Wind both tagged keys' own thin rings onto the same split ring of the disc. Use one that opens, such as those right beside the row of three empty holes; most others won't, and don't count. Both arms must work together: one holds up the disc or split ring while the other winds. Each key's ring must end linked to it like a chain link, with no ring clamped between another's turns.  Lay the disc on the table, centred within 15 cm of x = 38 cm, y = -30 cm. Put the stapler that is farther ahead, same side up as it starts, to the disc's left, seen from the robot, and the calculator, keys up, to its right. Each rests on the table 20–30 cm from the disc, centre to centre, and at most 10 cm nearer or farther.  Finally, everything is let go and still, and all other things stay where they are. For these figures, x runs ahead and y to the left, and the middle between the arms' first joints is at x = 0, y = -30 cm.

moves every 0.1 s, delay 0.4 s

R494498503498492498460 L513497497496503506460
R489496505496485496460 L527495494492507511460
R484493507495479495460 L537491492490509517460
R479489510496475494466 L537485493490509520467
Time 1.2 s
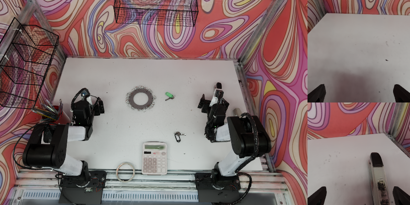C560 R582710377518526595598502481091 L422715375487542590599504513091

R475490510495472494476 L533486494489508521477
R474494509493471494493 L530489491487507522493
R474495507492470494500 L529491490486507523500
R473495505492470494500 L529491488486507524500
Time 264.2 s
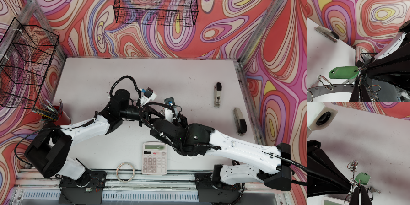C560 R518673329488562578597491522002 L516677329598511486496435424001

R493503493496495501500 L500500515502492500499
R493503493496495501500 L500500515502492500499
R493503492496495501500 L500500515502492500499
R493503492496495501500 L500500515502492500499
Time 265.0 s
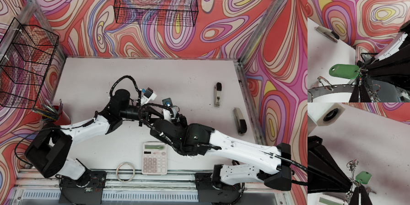C560 R518673329488562577596487525002 L516677330598511486496435424001

R493503493496496502500 L500500515502492500499
R493503493496496502500 L500500515507492500499
R493503493496496502500 L500501516511493500499
R493503493496496502500 L500501516516493500499
R493503493496496502500 L500501516519493500499
R493503493496496502500 L500501516521494500499
R493503492496496502500 L500500516522494500499
R493503493496496502500 L500500515522494499499
R493503493496496502500 L500500515522494499499
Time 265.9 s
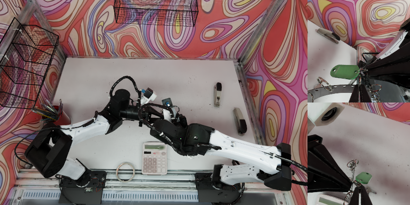C560 R518673329488562577596487525002 L516677330598511486496440420001

R493503493496496502500 L500499514517494499499
R493503493496496502500 L500499513513494499499
R493503493496496502500 L500498512509495499499
R493503493496496502500 L500498511507494499499
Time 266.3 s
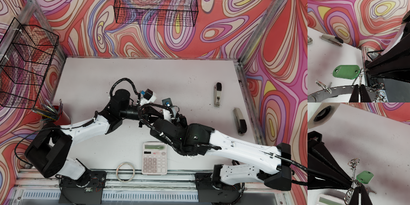C560 R518673329488562577596487526002 L516677330599512488494455411001

R493503493496496502500 L500498511506494499499
R493503493496496502500 L500498511505494499499
R493503493496496502500 L500498511505494499499
R493503493496496502500 L500498511505494499499
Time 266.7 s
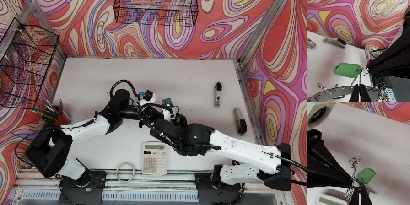C560 R518673329488562577596487526002 L516677331599512489494461408001

R493503493496496502500 L500498511504494499499
R493503493496496502500 L500498511504494499499
R493503493496496502500 L500498511504494499499
R493503493496496502500 L500498511504494499499
R493503493496496502500 L500498511504494499499
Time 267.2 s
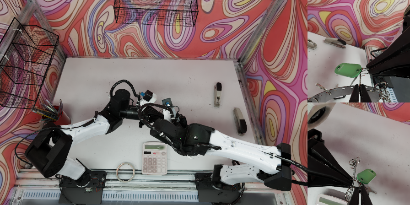C560 R518673329488562577596487526002 L516677331599512489494462408001

R493503493496496502500 L500498511504494499499
R493503493496496502500 L500498511504494499499
R494503493496496502500 L500498511504494499499
R493503493496496502500 L500498511504494499499
R493503493496496502500 L500498511504494499499
R494503493496496502500 L500498511504494499499
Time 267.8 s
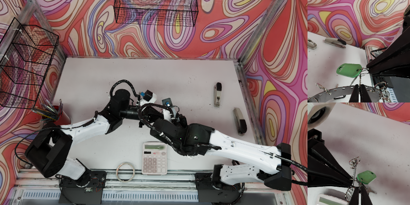C560 R518673329488562577596487526002 L516677331599512489494462408001

R493503493496496502500 L500498511504494499499
R494503493496496502500 L500498511504494499499
R494503493496496502500 L500498511504494499499
R493503493496496502500 L500498511504494499499
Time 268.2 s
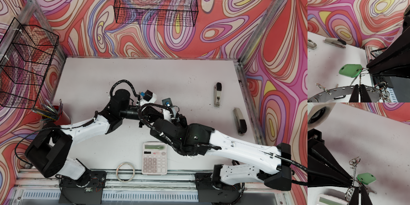C560 R518673329488562577596487526002 L516677331599512489494462408001

R493503493496496502500 L500498511504494499499
R494503493496496502500 L500498511504494499499
R494503493496496502500 L500498511504494499499
R494503493496496502500 L500498511504494499499
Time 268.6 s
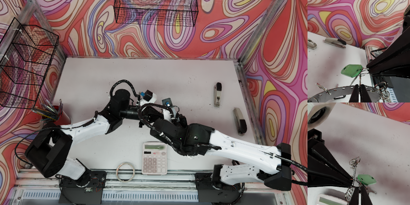C560 R518673329488562577596487526002 L516677331599512489494462408001

R493503493496496502500 L500498511504494499499
R494503493496496502500 L500498511504494499499
R494503495493500505500 L500498511507495500499
R495504496490504508500 L500497512509496501499
R496504498488507511500 L500497513511496502499
R497505499487510512500 L500497513512496503499
R497506500486511513500 L499497513512497503499
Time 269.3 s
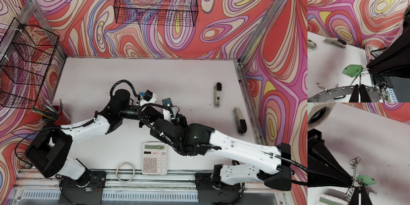C560 R518673329488562577596487526002 L516677331599512489494462408001

R498507500485512512500 L499497512513497503499
R499508500485513513500 L499497511513497503499
R500508500485513512500 L500496510513498503499
R501508500485513512500 L500496508513499503499
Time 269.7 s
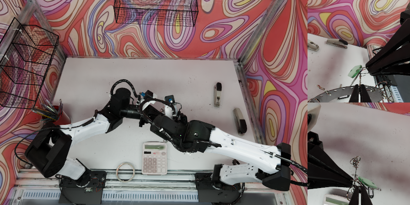C560 R518672330488567573598498517002 L516677332598515489494470405001

R502507500485513512500 L500494508513499503499
R501508499481510508500 L500494505516502502499
R501508497477506505500 L500494502519505500499
R501508496473503502500 L501495500521508499499
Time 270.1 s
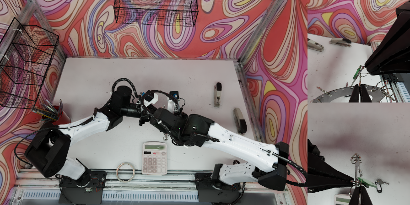C560 R518673332489573568599512504002 L516678334598519491495478403001

R502509493471501501500 L502495496521510498499
R504510491470500500500 L503495493521512497499
R504512488469499500500 L504496490520514497499
R504512487469498501500 L504495488520516496499
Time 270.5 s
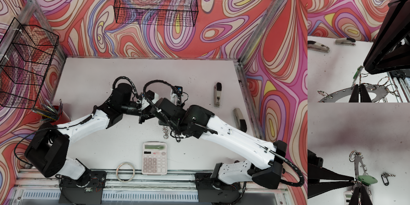C560 R518672334487580559598520494002 L515677336597522493495489401001

R504511486468498501500 L504494486519517496499
R504511484468498503500 L504493484518519496499
R504510483468500504500 L504492483518520496499
R505510482470503508500 L505491482517524498499
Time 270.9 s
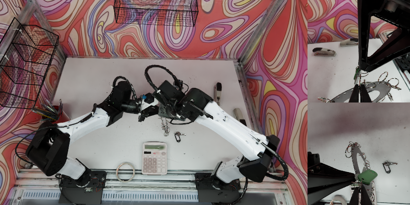C560 R518672336485591540597522486002 L515678338597523493491507401001

R505509482471505510500 L505490481516528499499
R504509481472506513500 L505489480515529500499
R502508480471505515500 L503489478515529500499
R501509479471504517500 L502491476514529500499
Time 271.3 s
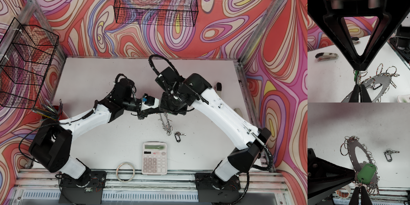C560 R518673337480596517595524479002 L516679339595527487480525405001

R500511478470503518500 L502492475513530500499
R499511478475501513500 L502494475508524498499
R499508479480500509500 L501492475504518495499
R499506479484499505500 L501490476500512493499
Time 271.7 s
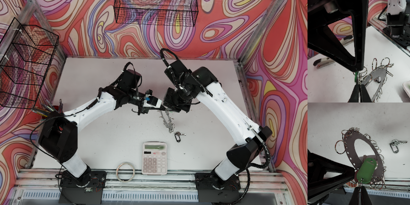C560 R519672337469595507590532469002 L517677340590536476463536414001

R501506482486499503500 L503490479498509492499
R503506484488499502500 L504490482498508492499
R503507485488499502500 L505490483498507493499
R504506487489500501500 L505490484497506493499
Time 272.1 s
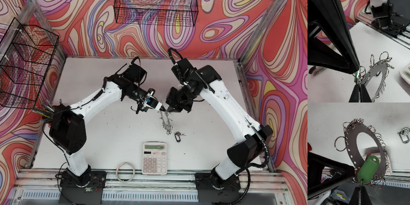C560 R518673336457590496584538462002 L516678339583544466448542426001

R504505489491500500500 L505490487497506493499
R503504491494500499500 L505489490498505493499
R503504495496500499500 L504489494499503494499
R502504497 L504489496499502494499
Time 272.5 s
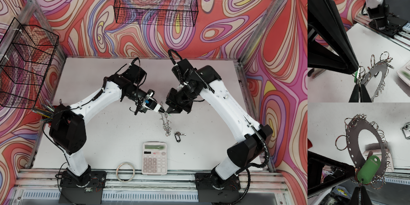C560 R518674335455589492584539461002 L516678338583544464446542427001

R502504499 L504489498500502495499
R502504500 L503489499501501495499
R502504501 L503489500501501495499
R502504501 L503489500501501496499
